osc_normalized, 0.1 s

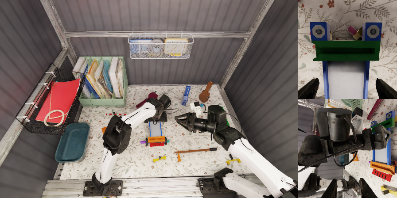R 261 -93 260, 44 83 -35, 4 -40 -91, 33. L 370 15 85, 28 1 -96, 2 -100 0, 88. Camera -107 67 894, 63 -1 -78, -2 -100 0

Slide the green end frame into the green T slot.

[0.054, -0.032, -0.022, -0.020, 0.028, -0.051, 0.26, 0.004, 0.001, -0.004, 0.000, 0.000, 0.000, -1.00]
